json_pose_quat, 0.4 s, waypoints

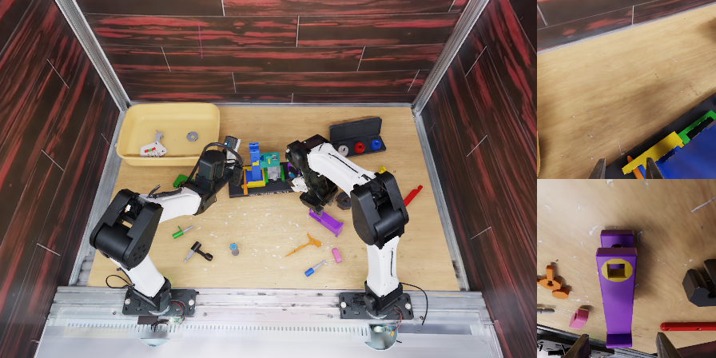R 267 -167 83, -22 -29 -93, 75 -66 3, 46. L 422 102 111, 81 -35 -47, -40 -91 -2, 28. Camera -137 -15 981, 49 2 -87, 2 -100 -1
{"right": {"position": [0.267, -0.167, 0.083], "rotation": [0.090, 0.896, 0.403, -0.162], "gripper": 0.046}, "left": {"position": [0.422, 0.102, 0.111], "rotation": [0.099, 0.837, -0.181, 0.507], "gripper": 0.028}}

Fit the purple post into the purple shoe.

{"right": {"position": [0.251, -0.182, 0.034], "rotation": [0.082, 0.896, 0.403, -0.171]}}
